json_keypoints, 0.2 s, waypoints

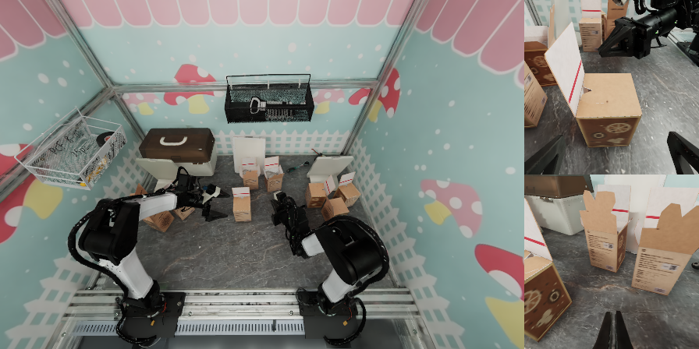R 360 -126 90, 84 49 -25, 50 -87 0, 2. L 340 80 103, 0 -95 -32, -100 -1 3, 93. Camera -55 -76 795, 63 0 -77, 0 -100 0
{"right": {"points": [259.1, -184.1, 119.6, 354.4, -116.5, 90.1, 365.2, -135.2, 90.0]}, "left": {"points": [340.2, 194.0, 142.0, 283.6, 79.8, 105.0, 396.9, 81.1, 101.3]}}

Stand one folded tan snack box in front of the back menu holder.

{"right": {"points": [265.1, -183.3, 130.1, 363.0, -116.4, 108.7, 373.5, -135.4, 108.6]}, "left": {"points": [342.0, 198.1, 138.6, 287.2, 83.0, 101.6, 400.7, 85.9, 98.9]}}
